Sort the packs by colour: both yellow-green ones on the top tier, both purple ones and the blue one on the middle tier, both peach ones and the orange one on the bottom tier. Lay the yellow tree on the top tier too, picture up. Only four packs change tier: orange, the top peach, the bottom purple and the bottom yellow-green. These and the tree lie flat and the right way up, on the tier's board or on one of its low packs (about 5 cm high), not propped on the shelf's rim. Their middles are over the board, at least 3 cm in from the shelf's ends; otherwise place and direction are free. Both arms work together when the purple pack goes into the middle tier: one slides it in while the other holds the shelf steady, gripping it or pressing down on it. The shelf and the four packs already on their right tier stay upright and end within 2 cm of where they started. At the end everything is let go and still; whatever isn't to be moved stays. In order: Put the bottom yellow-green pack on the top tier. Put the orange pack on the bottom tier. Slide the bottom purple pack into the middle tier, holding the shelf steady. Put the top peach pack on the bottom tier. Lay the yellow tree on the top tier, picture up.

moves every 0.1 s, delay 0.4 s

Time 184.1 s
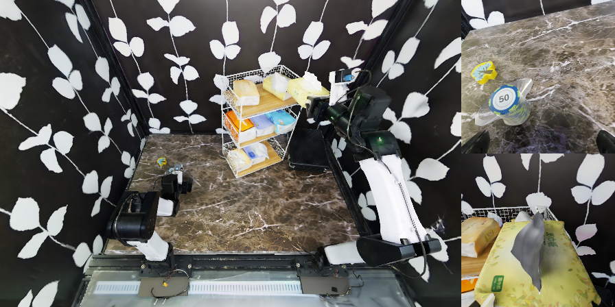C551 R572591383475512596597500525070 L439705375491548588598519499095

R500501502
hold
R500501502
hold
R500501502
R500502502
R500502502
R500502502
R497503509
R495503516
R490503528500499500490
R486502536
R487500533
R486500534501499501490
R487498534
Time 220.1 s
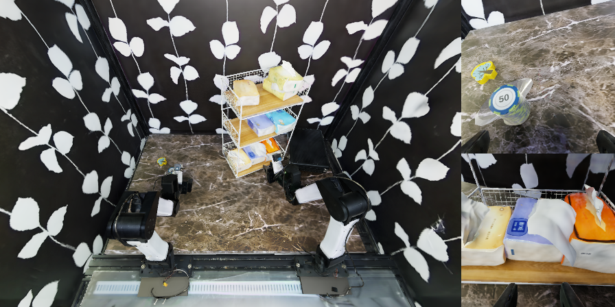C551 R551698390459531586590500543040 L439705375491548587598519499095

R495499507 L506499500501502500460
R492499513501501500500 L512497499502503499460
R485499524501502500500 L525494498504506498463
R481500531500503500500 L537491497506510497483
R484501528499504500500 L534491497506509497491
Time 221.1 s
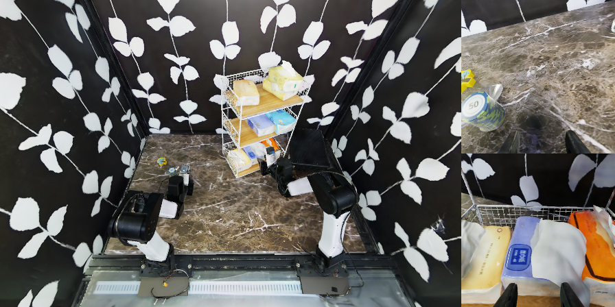C551 R543695401460526588591500541040 L449705374501545589598518490040

R494508516496500498500 L542486497507511493500
R496510510495500498500 L544488497507512493500
R498513505493500497500 L545489497506512492500
R500515501492500497500 L544487498506512492500
R500519500489500495500 L546483500507512491500
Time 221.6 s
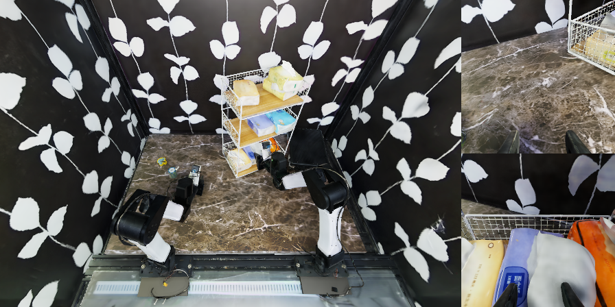C551 R540695409463526589592500539040 L466700374517537591596513477040

R501522499487500494500 L548480502508513490500
R501524498486500494500 L547481502507513490500
R501524497486500494500 L547482500506513490500
R501524496487500494500 L548481499506513490500
R502520496490500495500 L540484499505511491500
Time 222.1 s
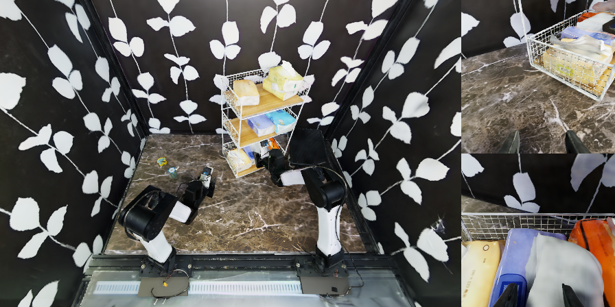C551 R539697412463532587592500539040 L483698372534531589592509462040

R502516496492500496500 L531487500504509492500
R502516495493500497500 L523489500503507494500
R502515495494500497500 L517491500503505495500
R502515495494500497500 L512492500502504496500
R504515491494500497500 L508494500501502497500
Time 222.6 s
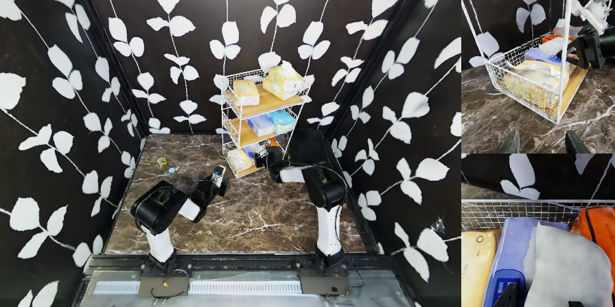C551 R539701412465542584592500538040 L499694371550522584585503448040

R506515487495500497500 L506495501501502497500
R509515479495500498500 L505495501501501498500
R513514472495500498500 L505495501
R516515466494500497500 L504496501
R517515465493500497500 L503498501
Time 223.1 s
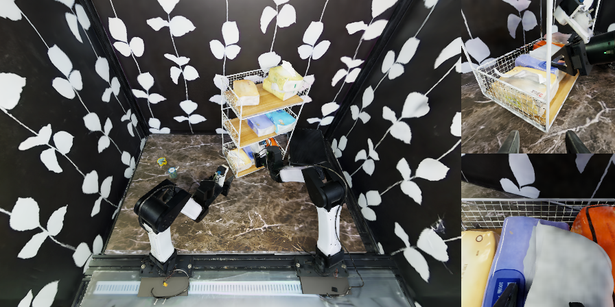C551 R539701412465542584592500538040 L503692371554519582583501445040

R517512466494500497500
R517510467494500497500
R514510474494500497500
R512504480495499498500
R509499485495499498500
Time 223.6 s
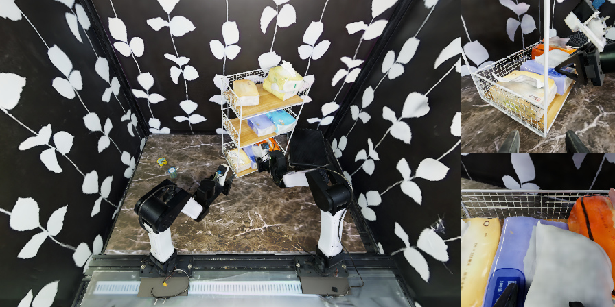C551 R542701405465542584592500538040 L504691372555518582583500444040

R508499486495499498500
R507495489496500498500
R506493491
R506490493
R505488494
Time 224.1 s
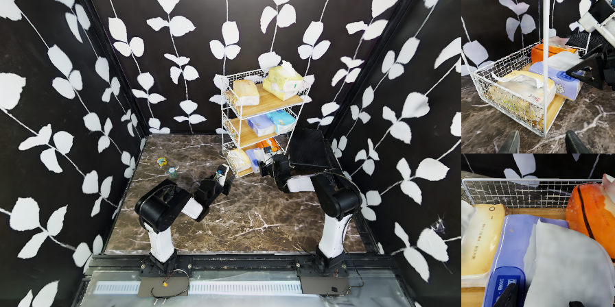C551 R544701398465545583592500538040 L504691372555518582583500444040

R504487495503499501540
R504486497507499502540
R503484498513499505537
R503481499518500507516
R503480501519500507509
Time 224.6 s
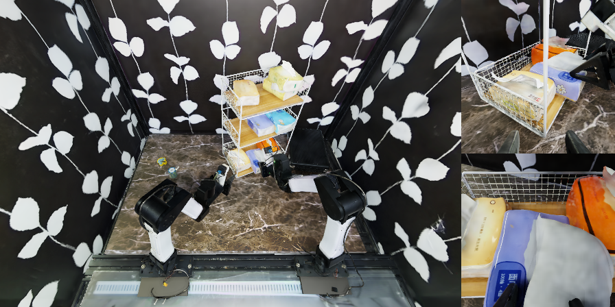C551 R545701396466549581592501538050 L504691372555518582583500444040

R501479504518500507500
R501479505515499505500
R501480504511499504500
R502483503508500503500
R502488502506500502500
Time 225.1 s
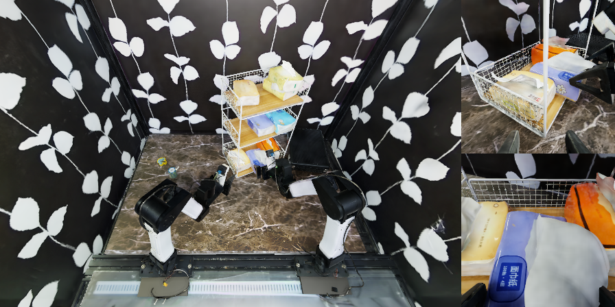C551 R546700395465539585592500538095 L504691372555518582583500444040

R503490501505500502500
R503493500504500501500
R502496500
R500497500
R499498500
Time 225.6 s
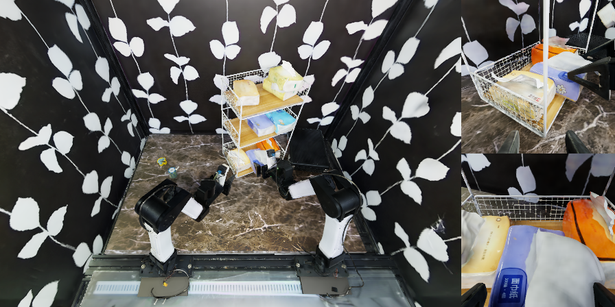C551 R545697396463530588592500538095 L504691372555518582583500444040

hold
hold
hold
R499507499
R497514499501499500500
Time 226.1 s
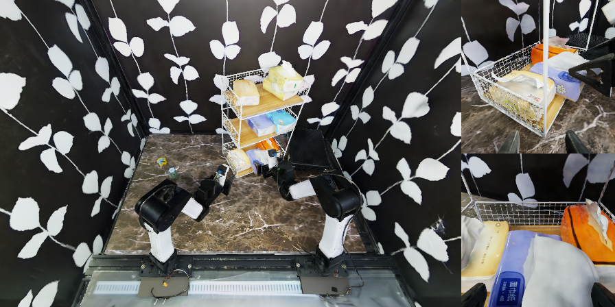C551 R546695396463527589592500538095 L504691372555518582583500444040

R497521499502499501500
R498525499
R498520499503500501500
R498511500504500502500
R498506501505500502500
R499504501504500502500
R499504501
R499506500
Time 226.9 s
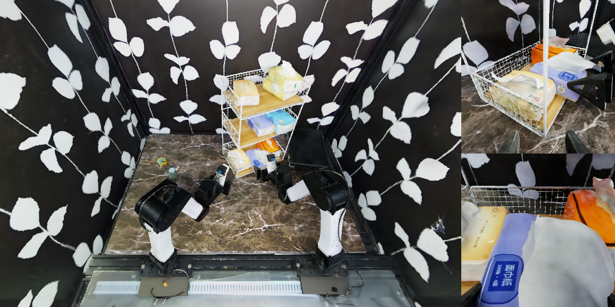C551 R546704396463527589592500539095 L504691372555518582583500444040

R499509499
R499511499
R498509499
R498505499
R499503500
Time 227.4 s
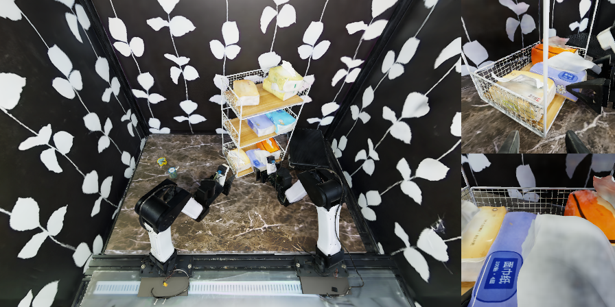C551 R546706396462523590592500539095 L504691372555518582583500444040

R499502500
R499503500
R499503499
R499503499
R499503500
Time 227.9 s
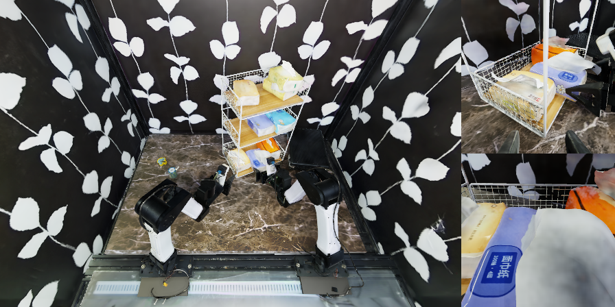C551 R546707396462522590592500539095 L504691372555518582583500444040

R500502500
hold
hold
hold
R500499500500500500460 L503500503
R500499500500500500460 L507501507
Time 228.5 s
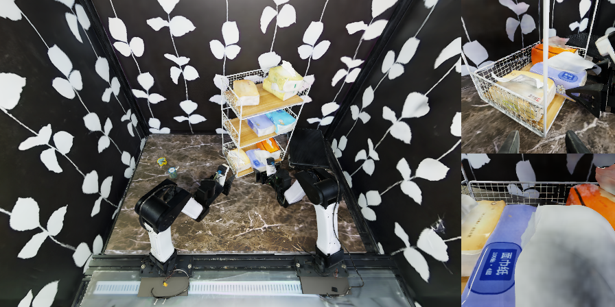C551 R546708396462523590592500539095 L504691372555518582583500444040

R500492500500500500460 L513502516
R501486498500500500460 L517505522500501500500
R504476491500500500460 L519506525
R508468483 L520508525
R513467473501498500490 L515508518
